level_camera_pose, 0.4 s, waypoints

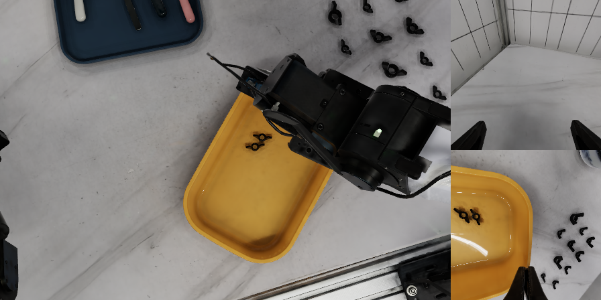R 115 661 154, -2 92 40, 44 -35 83, 6. L -394 673 131, -57 32 76, 79 -3 61, 91. Camera 772, -1 99 15, 100 1 0
R529665289498592540544465583006 L401668283443532576579497561091

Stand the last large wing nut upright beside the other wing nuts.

R544675301480594528496470595000 L401668283443532576579497561092
